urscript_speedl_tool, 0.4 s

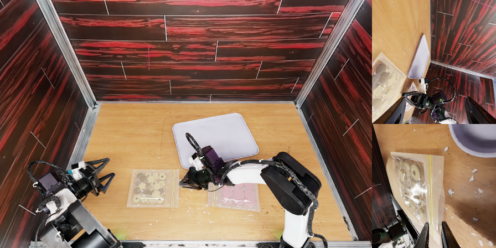R -12 860 372, -75 66 -1, 66 75 -2, 14. L -287 739 381, 61 20 77, -4 -96 28, 74. Camera 899, 0 78 63, 100 0 0

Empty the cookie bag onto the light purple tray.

speedl(in_tool([0.001, -0.001, 0.023, 0.00, 0.00, 0.00]), a=5) # right
rq_move(217) # right
speedl(in_tool([0.000, 0.000, 0.000, 0.00, 0.00, 0.00]), a=5) # left
rq_move(43) # left
